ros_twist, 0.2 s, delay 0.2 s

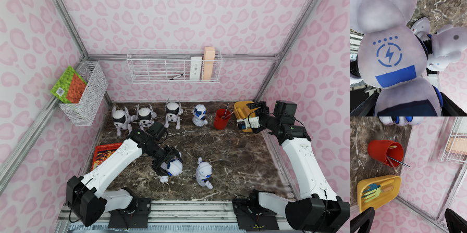R 362 -293 293, 81 21 -55, 50 26 83, 96. L 125 86 208, -26 -64 -72, 67 -66 34, 77. Camera -116 70 884, 62 2 -79, 1 -100 -1

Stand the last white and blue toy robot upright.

right_twist: {linear: {x: 0.000, y: 0.000, z: 0.000}, angular: {x: 0.00, y: 0.00, z: 0.00}}
right_gripper: {position: 0.097}
left_twist: {linear: {x: 0.039, y: 0.019, z: 0.009}, angular: {x: -0.44, y: 0.30, z: 0.45}}
left_gripper: {position: 0.055}
